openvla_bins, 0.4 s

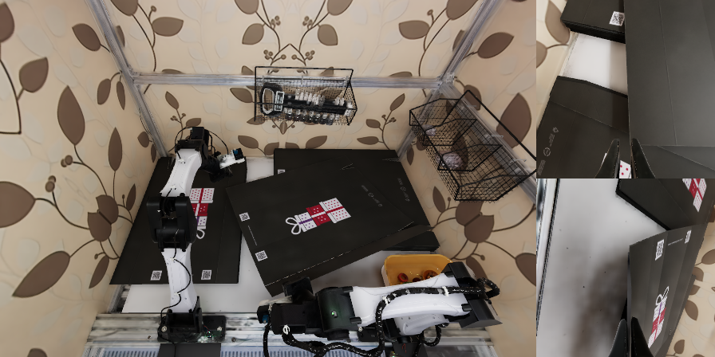R 61 305 689, -28 2 96, -25 -97 -5, 2. L -149 -19 942, 47 27 84, 31 84 -45, 9. Camera 885, 1 -64 -77

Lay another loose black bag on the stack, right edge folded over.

125 152 108 130 99 92 0 128 128 128 128 128 128 22
